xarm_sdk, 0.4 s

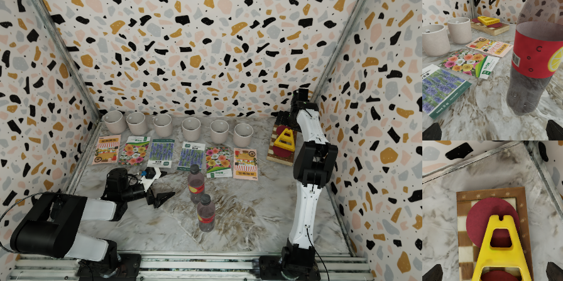R 582 -405 124, 48 -16 -86, -37 -93 -4, 95. L 266 135 113, 43 -87 -25, -89 -45 3, 95. Camera -138 -24 875, 63 -1 -77, 1 -100 2
right.set_servo_cartesian([581.9, -404.6, 124.2, -177.5, -30.3, -23.1])
right.set_gripper_position(850)
left.set_servo_cartesian([265.8, 134.5, 113.5, 173.0, -75.7, -56.8])
left.set_gripper_position(850)

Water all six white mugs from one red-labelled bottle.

right.set_servo_cartesian([581.8, -407.4, 121.8, -178.1, -29.8, -23.3])
left.set_servo_cartesian([249.8, 111.0, 126.2, 175.0, -79.3, -69.6])
